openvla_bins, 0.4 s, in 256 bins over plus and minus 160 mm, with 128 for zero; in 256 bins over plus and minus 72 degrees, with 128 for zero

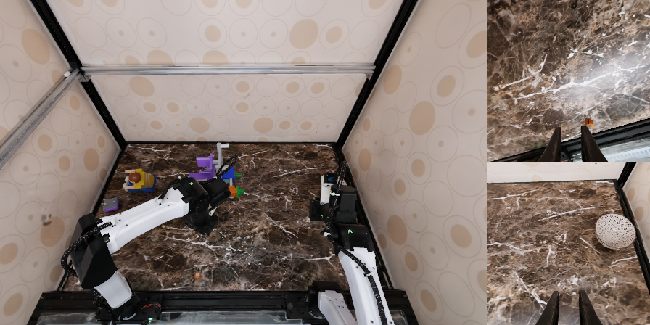R 256 132 772, 3 -17 99, 100 3 -2, 21. L -141 225 781, -6 58 81, 88 41 -23, 20. Camera 888, 1 -64 -77

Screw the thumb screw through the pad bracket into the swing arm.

128 128 128 128 128 128 54 127 188 111 113 140 155 51
